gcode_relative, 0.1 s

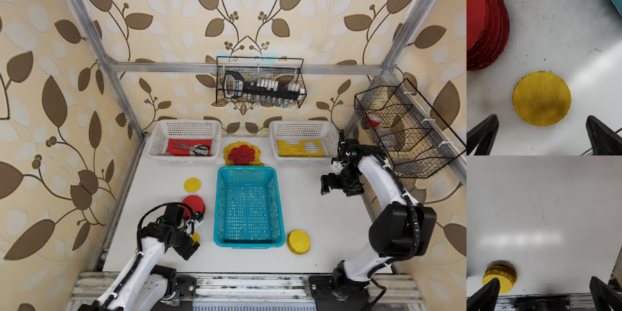R 300 -332 151, -1 0 -100, -7 -100 0, 93. L 156 250 48, 21 -17 -96, -68 -73 -2, 92. Camera -99 76 900, 62 -1 -79, -1 -100 0

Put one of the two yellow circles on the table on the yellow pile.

T1 G91 G1 X0.0 Y0.0 Z0.0 A0.0 B0.0 C0.0 S93.0
T2 G91 G1 X-0.6 Y0.0 Z0.4 A0.0 B0.0 C0.0 S93.0
